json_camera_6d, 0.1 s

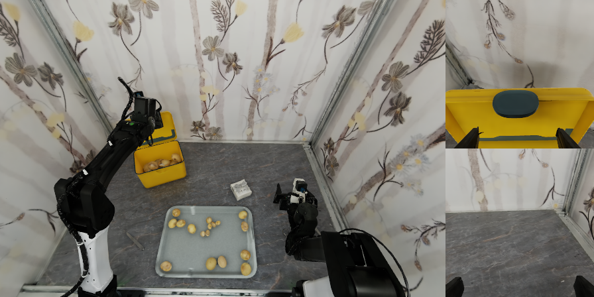R 277 161 771, 11 -62 78, 99 8 -8, 95. L -321 -127 812, -32 -30 90, 94 -24 25, 67. Camera 803, 1 -68 -73
{"right": {"position": [0.277, 0.161, 0.771], "rotation": [0.013, -0.783, -0.622, 0.994, 0.078, -0.077], "gripper": 0.095}, "left": {"position": [-0.321, -0.127, 0.812], "rotation": [-0.139, -0.923, -0.358, 0.938, -0.239, 0.252], "gripper": 0.067}}

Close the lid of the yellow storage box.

{"right": {"position": [0.277, 0.161, 0.771], "rotation": [0.013, -0.782, -0.623, 0.994, 0.078, -0.078], "gripper": 0.095}, "left": {"position": [-0.322, -0.126, 0.810], "rotation": [-0.139, -0.923, -0.359, 0.938, -0.238, 0.250], "gripper": 0.068}}
